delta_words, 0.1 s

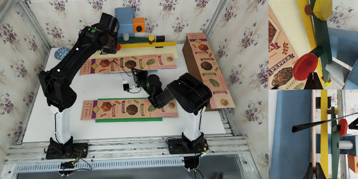R -6 692 544, -57 5 82, -1 -100 5, 4. L -105 578 626, 14 75 65, 15 -66 74, 0. Camera 840, 0 86 52, 100 0 0

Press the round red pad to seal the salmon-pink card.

R left 1 down 12 away 27 tipaway 1 cw 1 tipleft 1 close 4 L left 1 up 3 near 1 tipaway 0
